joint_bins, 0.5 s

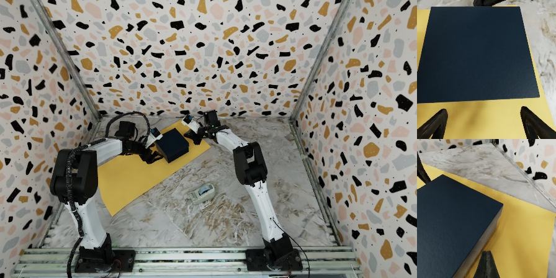R joints 22 148 122 -14 -41 -28, 552 45 70, 28 82 -49, 95 -33 0, 0. L joints -4 112 73 -20 33 40, 451 179 67, 39 -58 -72, -81 -58 3, 85. Camera -145 -44 875, 64 -3 -77, -1 -100 2

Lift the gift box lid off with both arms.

129 128 128 129 128 129 0 127 128 128 128 127 128 229
